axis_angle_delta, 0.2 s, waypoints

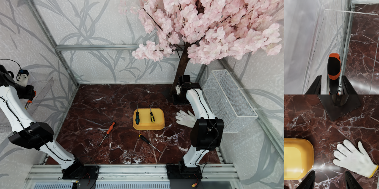R 388 -307 184, 31 0 -95, 3 -100 1, 50. L 325 571 353, 46 31 -83, 17 -95 -26, 34. Camera -125 -60 888, 64 0 -77, 0 -100 0

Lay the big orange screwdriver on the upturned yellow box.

right position: -0.4 1.5 2.3; rotation: -0.22 0.07 0.97 4.5; gripper: 5.0
left position: 0.2 0.2 2.8; rotation: 0.63 -0.78 0.00 7.1; gripper: 3.5
